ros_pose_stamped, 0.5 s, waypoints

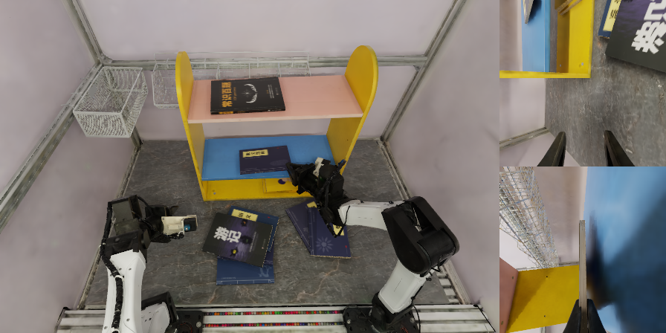R 446 -75 176, 82 55 -16, -14 -8 -99, 6. L 265 291 171, 70 -33 -63, -68 -6 -73, 36. Camera -134 71 872, 64 -1 -77, -2 -100 0
right_pose: {position: {x: 0.4463, y: -0.0749, z: 0.1758}, orientation: {x: -0.669, y: 0.365, z: -0.300, w: 0.573}}
right_gripper: {position: 0.0061}
left_pose: {position: {x: 0.2647, y: 0.2912, z: 0.1709}, orientation: {x: -0.610, y: 0.665, z: -0.398, w: 0.163}}
left_gripper: {position: 0.0364}

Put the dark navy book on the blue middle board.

right_pose: {position: {x: 0.4589, y: -0.0838, z: 0.1766}, orientation: {x: -0.650, y: 0.393, z: -0.335, w: 0.558}}
right_gripper: {position: 0.0000}
left_pose: {position: {x: 0.2640, y: 0.2908, z: 0.1706}, orientation: {x: -0.608, y: 0.668, z: -0.397, w: 0.160}}
left_gripper: {position: 0.0368}
